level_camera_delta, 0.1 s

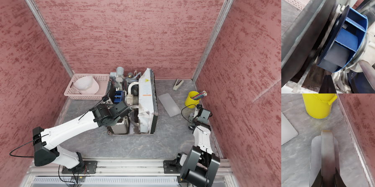R 377 797 389, 29 78 55, 95 -16 -28, 16. L -147 661 379, -7 76 65, 87 -27 41, 0. Camera 885, 0 79 62, 100 0 0

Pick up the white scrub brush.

R505494506503498494484 L500500500500500500500
